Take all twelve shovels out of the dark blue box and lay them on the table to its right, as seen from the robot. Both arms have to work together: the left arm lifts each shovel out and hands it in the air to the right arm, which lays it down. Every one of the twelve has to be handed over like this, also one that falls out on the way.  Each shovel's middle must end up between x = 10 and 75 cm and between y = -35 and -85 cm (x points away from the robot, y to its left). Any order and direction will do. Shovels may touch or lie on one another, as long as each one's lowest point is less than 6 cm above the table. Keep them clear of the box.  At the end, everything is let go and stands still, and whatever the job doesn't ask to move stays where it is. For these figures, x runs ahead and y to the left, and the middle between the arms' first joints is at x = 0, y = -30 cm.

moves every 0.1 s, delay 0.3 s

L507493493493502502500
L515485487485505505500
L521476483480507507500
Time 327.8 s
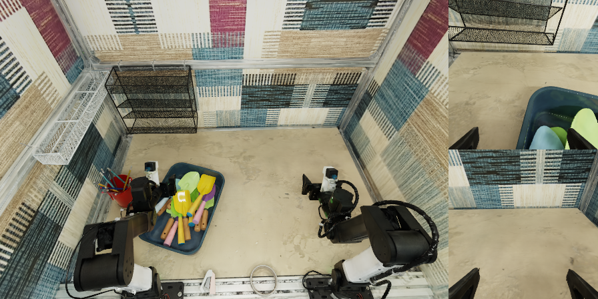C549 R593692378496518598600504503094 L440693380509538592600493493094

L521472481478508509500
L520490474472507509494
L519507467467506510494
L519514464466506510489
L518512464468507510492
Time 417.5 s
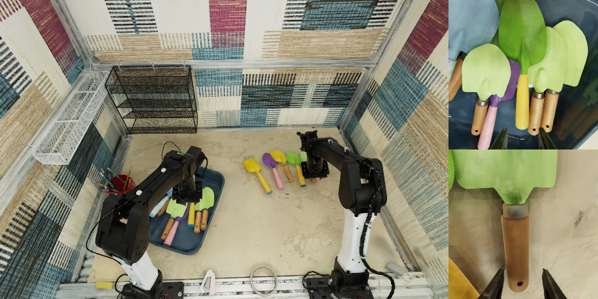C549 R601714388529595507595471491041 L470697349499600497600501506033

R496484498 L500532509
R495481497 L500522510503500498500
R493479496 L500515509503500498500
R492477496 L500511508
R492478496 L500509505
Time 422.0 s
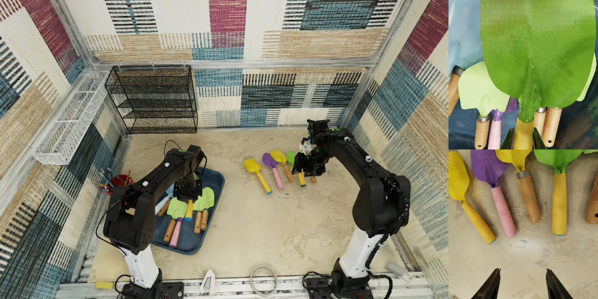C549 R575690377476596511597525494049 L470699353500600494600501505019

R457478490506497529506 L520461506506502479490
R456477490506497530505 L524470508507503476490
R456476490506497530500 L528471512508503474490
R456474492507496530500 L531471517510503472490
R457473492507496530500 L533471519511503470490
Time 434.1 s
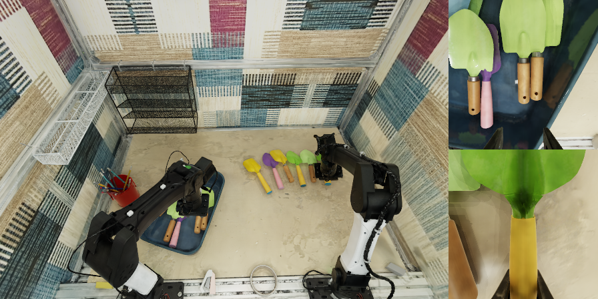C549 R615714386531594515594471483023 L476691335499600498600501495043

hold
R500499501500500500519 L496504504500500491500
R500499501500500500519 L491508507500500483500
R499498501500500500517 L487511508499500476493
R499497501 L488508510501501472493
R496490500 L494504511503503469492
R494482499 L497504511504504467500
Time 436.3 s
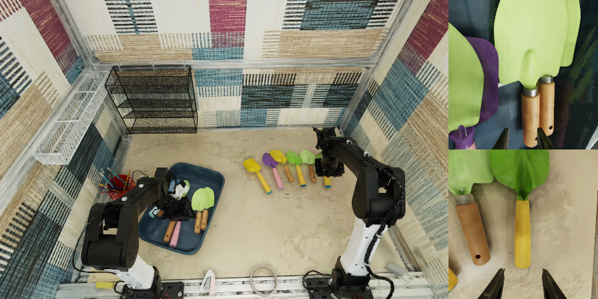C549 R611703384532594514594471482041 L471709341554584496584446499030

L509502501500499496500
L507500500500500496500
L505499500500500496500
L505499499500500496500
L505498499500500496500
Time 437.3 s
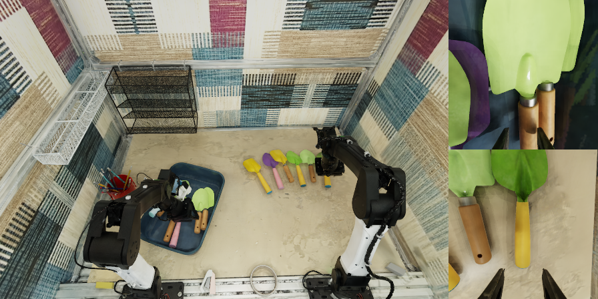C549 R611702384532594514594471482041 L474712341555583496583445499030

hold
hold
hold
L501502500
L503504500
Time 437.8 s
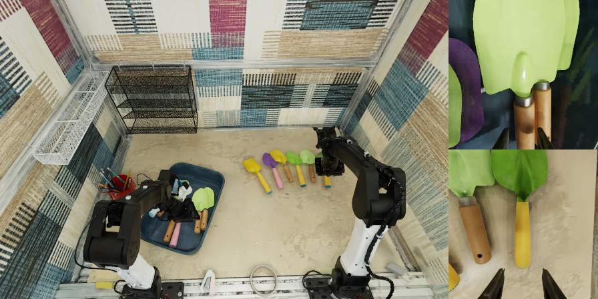C549 R611702384532594514594471482041 L475711340557582496582443500030

L504507500
L505508501
L505508501
L504506501
L502504501
L501503501
L501502501
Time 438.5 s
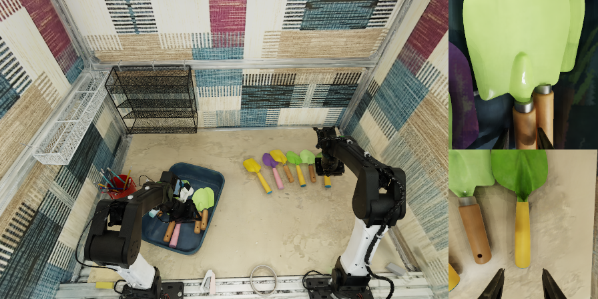C549 R611702384532594514594471482041 L476713340557582496582442499030

L500502501
L500502501
L500502501
L500502501
L500502501
L500502501
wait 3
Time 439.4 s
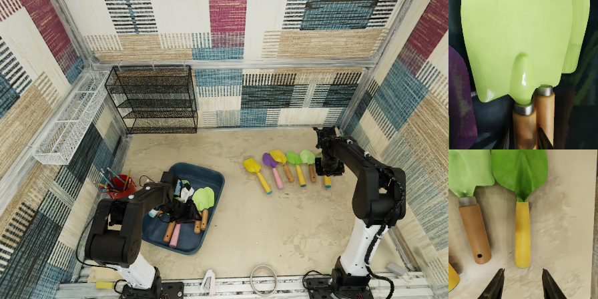C549 R611702384532594514594471482041 L476714340557582496582442499030

hold
R492487498501499504500 L500500500500500501470
R485474497501498509500 L500500500500500501470
R486474497501498508500 L499500500500500501478
R476470499504497514500 L499500500500500501478
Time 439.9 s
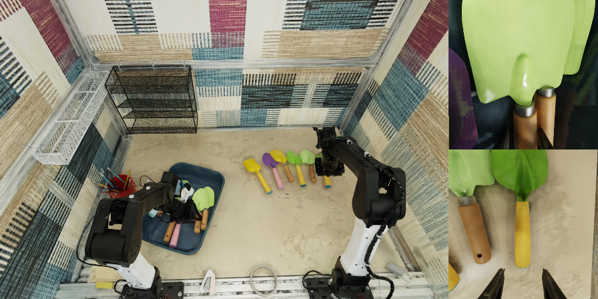C549 R611703384531594514594471482041 L476714341557582496582442499026

R467472497505496519500 L499499500500500501478
R456475493504495525506 L498496500
R450475493504494528506 L498492500
R446476493504494530505 L497483501
R444478492504493531500 L497474502
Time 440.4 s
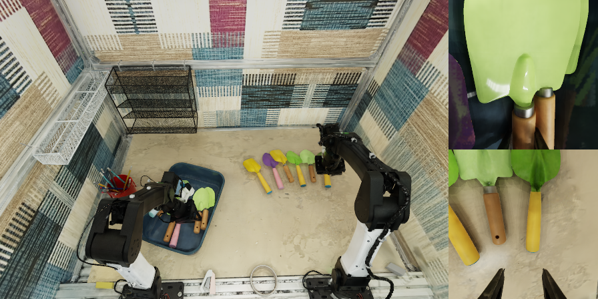C549 R605697381519597514597484484042 L477714341557582496582442499022

R444478491504494531500 L498459503
R444479489503494532500 L499448504
R443480489503494532505 L499442503
R443479489503494532505 L499442500
R442478490504493532505 L504447501500500496490
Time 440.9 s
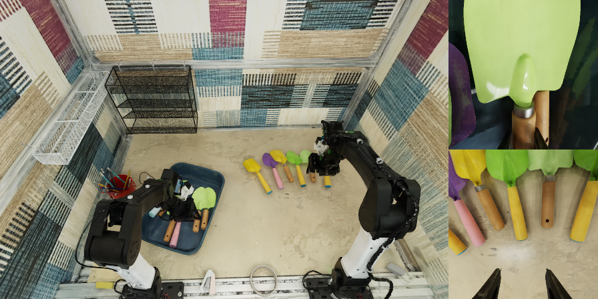C549 R589691378486597518598516491048 L476709341556583495583444500022

R443475492505494533500 L509451504500500493490
R445474493505494532500 L518458512501500487490
R447473494505494531500 L527463519502500482490
R457476497505495526500 L526472518502501482490
R459476497506495525505 L529475523503501481490
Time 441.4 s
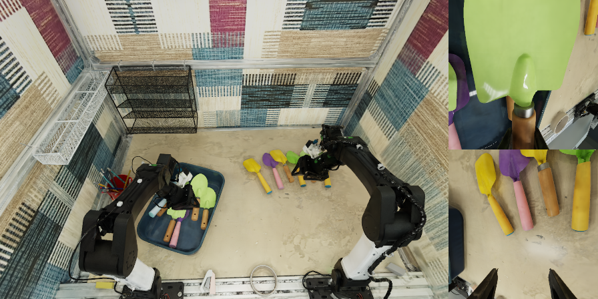C549 R572687373454587516588548496055 L477692345557582498582443499022

R460475497506496525505 L532474529505500478490
R462475497506496523500 L532472531507500478490
R461473497506495524500 L534470535508500477490
R460472497506495525500 L535468537508500476490
R463474497505495524500 L532468535509501477490
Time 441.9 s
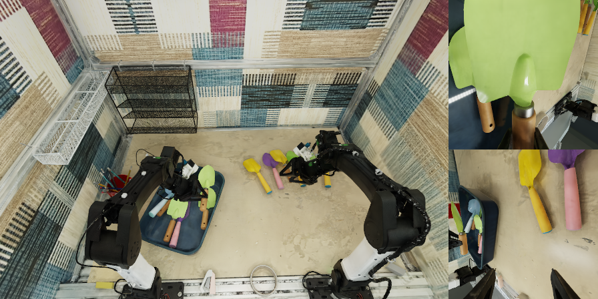C549 R558684369432572515572569500060 L485687352570571498571430499022

R462472496506495525505 L533467536509501476490
R461470497506494526505 L533465537510501475490
R464470497507494524500 L531465535510501476490
R464470499507494525500 L532463536510501475490
R465471500508494526500 L533461538511501475490
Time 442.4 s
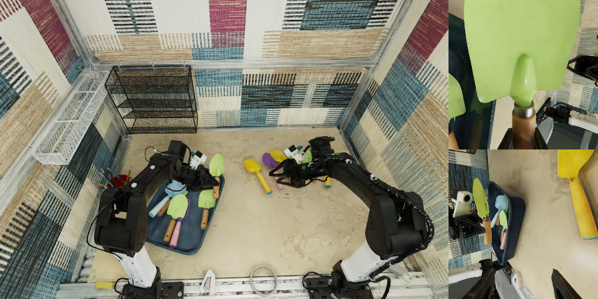C549 R547681367417554514555584502063 L496683363583556502556417497022

R468472500508494524500 L530462535511502476490
R465472502508494526500 L521466525510503482490
R462473505509493529500 L511469515509503487490
R458479505508493523500 L505472508508503491490
R456483506507494516500 L503475506508503493490
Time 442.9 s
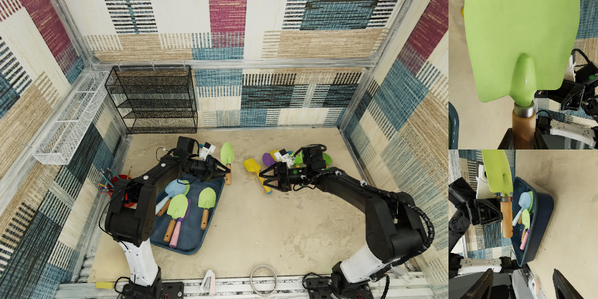C549 R535678365406532512533594504064 L507680374593536506537407495022

R457480505508496511500 L503477504507503494490
R463480506509498508500 L502479504507503494490
R469482509508500506500 L502481504506503495490
R479485511507501505500 L501486503505502497490
R482488509506501504500 L500492501503501499490
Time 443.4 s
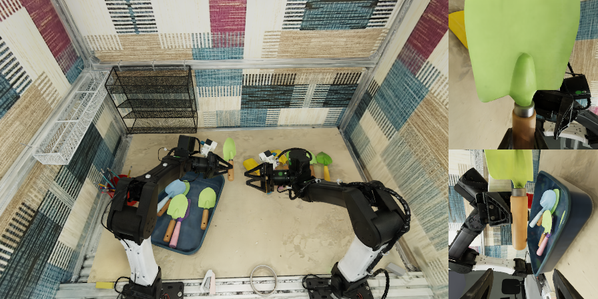C549 R520678365401515507515599506064 L509676376595530506531405493022

R483490508506500503500
R482490507506500503500
R483490506506499503500
R484491505505499503500
R485491506505499503500
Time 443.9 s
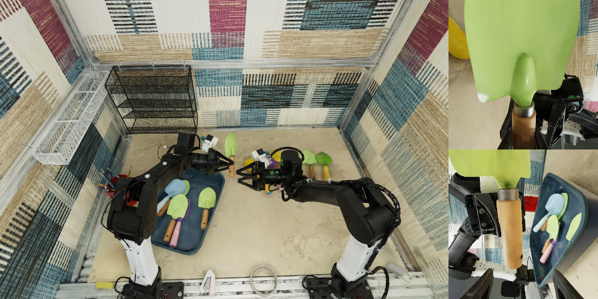C549 R513676366401512508513599508064 L510672377596526505527404488022

R485491505505499503500
R486491505505499503500
R489491504505499503500
R491491504505499503500
R493491504505499503500
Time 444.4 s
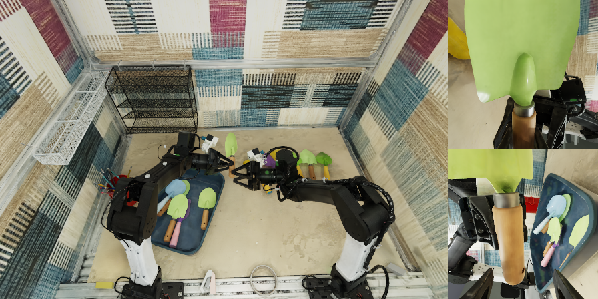C549 R509677367401513508513599509064 L510672377596526505527405487022

R493490504505499503500
R493490504505499503500
R493490503505498503500
R494491502505498503500
R497494501503499502500
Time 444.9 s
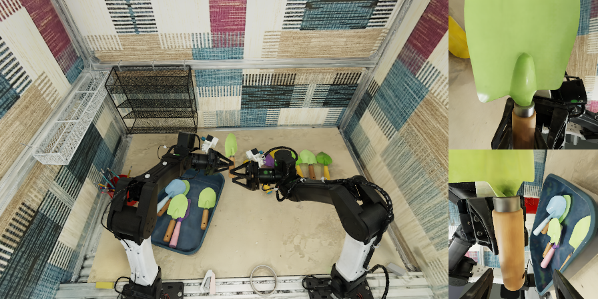C549 R508677367401513509513599509064 L510672377596527505527405488022

R499497499
hold
hold
hold
hold
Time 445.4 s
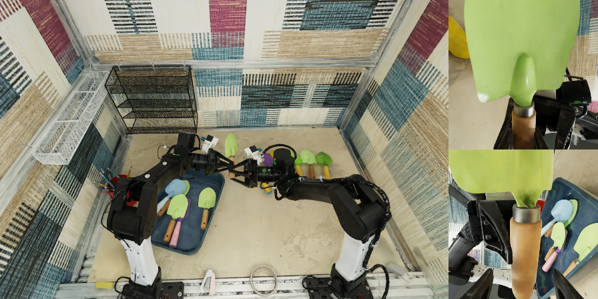C549 R507674368401510509511599513064 L510672377596527505527405488022

R500501499500499500460
R500501499500499500460
R500501500500500500460
R500501500500500500474
R500501500500500500477
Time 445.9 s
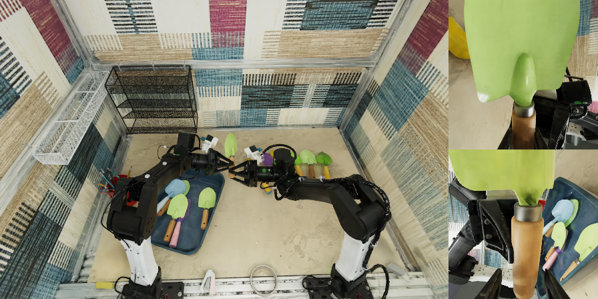C549 R507674368401509508511599513035 L509672377596527505527405487022

R500501500500500500478
R500501500500500500478
L500501500500500500522
L500501500500500500522
L500501500500500499520
hold
R501498500
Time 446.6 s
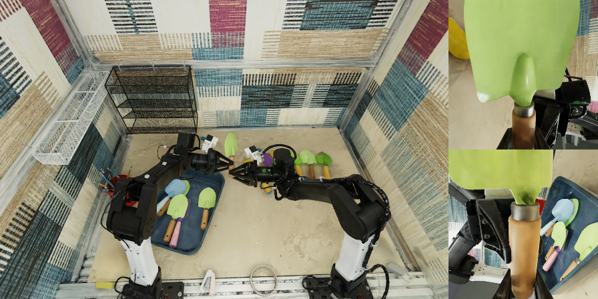C549 R507674368401510508511599513023 L509672377596527506527405487033

R501498500 L500502499
R500498500 L500502499
R513498497501500498490 L489499497498500501500
R526498495501500497490 L477496495
R532501489502500491490 L469496491499501505500
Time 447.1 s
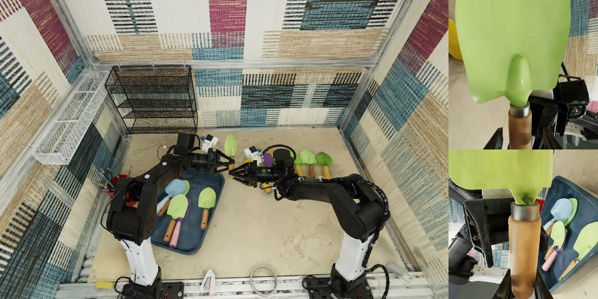C549 R506675368401510508511599512023 L510672377596526506527405486043

R534501485504499486490 L466496488500501507500
R528504479506498480490 L470499481500503511500
R524512473505497476490 L473503474499503515500
R523519473504497472490 L474508471498503519500
R523522474504498470490 L473512470498502521500
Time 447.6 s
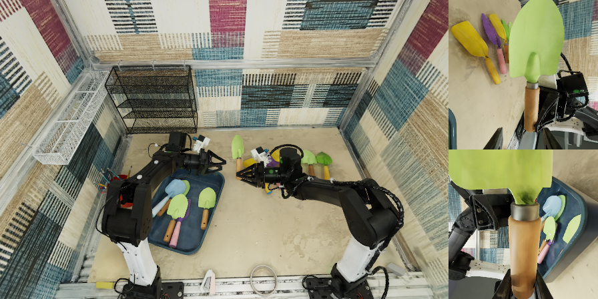C549 R514675366402518508519597514023 L501672376595531507532406487043

R523522472504498469490 L471514471498502522500
R524521470504498469490 L470515471498502523500
R526519470505498469490 L469516471497502523500
R527517473505498469490 L469516471497502524500
R527516474505498469490 L469517470496502524500
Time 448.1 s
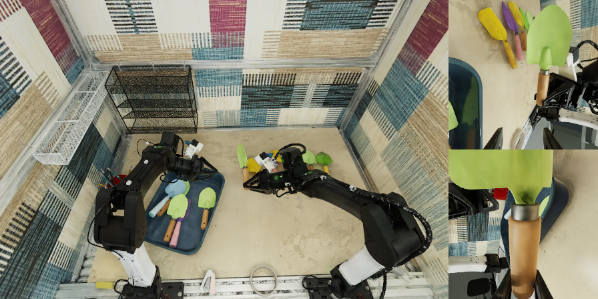C549 R521681357412547507547586519023 L492673367587549505549414486043

R528515475505498469490 L468518468495502524500
R529515474506499469490 L467520467494502524500
R531514475506499469490 L467521466494501524500
R531512476506499469490 L466521466494501524500
R532513477505500469490 L466520466494501524500
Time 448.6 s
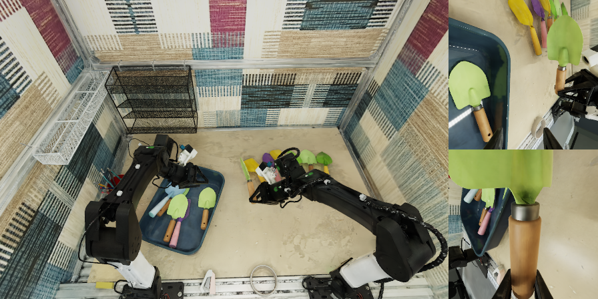C549 R527688347433574507573564525023 L483676358572569505569430483043

R533512478505500469490 L466519467494501524500
R534511478506501469490 L466519467493501524500
R534509479507502469490 L466518467493502525500
R535508479507502469490 L466518466493502525500
R537508480507503469490 L466517466493502525500
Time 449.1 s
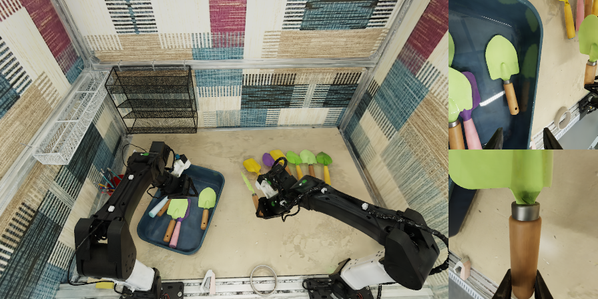C549 R534695336462592509588534533023 L473681348552585505584449483043

R538509480506504468490 L466516465493502525500
R539512481506504468490 L467516465493502525500
R539515481505504467490 L466515465494502525500
R537519486505504471490 L466514466493501524500
R534520490505504476490 L468512470493500522500
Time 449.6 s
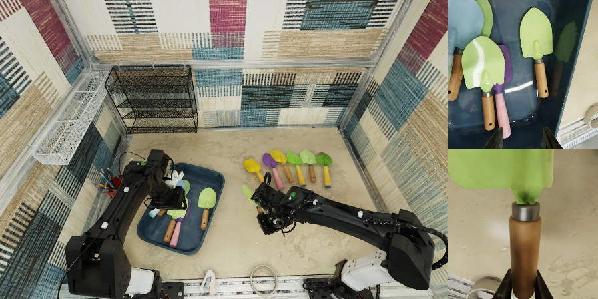C549 R540699327492598515593502538023 L462686339528596504595473483043

R531518493504504481490 L473510475493500519500
R527516496503504486490 L480508481494500514500
R521513499503503489490 L486505485494500510500
R518512501503502491490 L489503488494500507500
R517511501503502492490 L492503489494500506500
